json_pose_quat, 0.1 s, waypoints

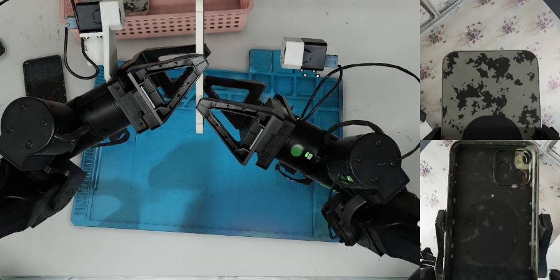R 234 -8 313, 39 87 30, 63 -1 -78, 86. L 267 6 339, 38 -87 31, -63 1 78, 70. Camera -5 -6 859, 32 0 -95, 0 -100 0
{"right": {"position": [0.234, -0.008, 0.313], "rotation": [0.700, -0.589, -0.060, -0.399], "gripper": 0.086}, "left": {"position": [0.267, 0.006, 0.339], "rotation": [0.707, 0.583, -0.059, 0.396], "gripper": 0.070}}

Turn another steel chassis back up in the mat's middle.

{"right": {"position": [0.234, -0.048, 0.313], "rotation": [0.702, -0.588, -0.060, -0.399], "gripper": 0.084}, "left": {"position": [0.267, 0.036, 0.299], "rotation": [0.663, 0.623, -0.161, 0.381], "gripper": 0.029}}
